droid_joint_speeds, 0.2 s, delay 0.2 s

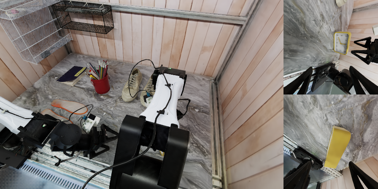R joints 0 75 61 -77 0 -47, 196 -307 137, -4 0 -100, 73 -68 -3, 93. L joints -87 98 51 9 -25 -108, 93 -135 108, 46 -69 -56, 30 -48 83, 92. Camera -103 -319 636, 65 20 -73, 29 -96 0

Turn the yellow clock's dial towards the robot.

[0.00, 0.00, 0.00, 0.00, 0.00, 0.00, 0.00, 0.00, 0.00, 0.00, 0.00, 0.00, 0.00, 0.00]
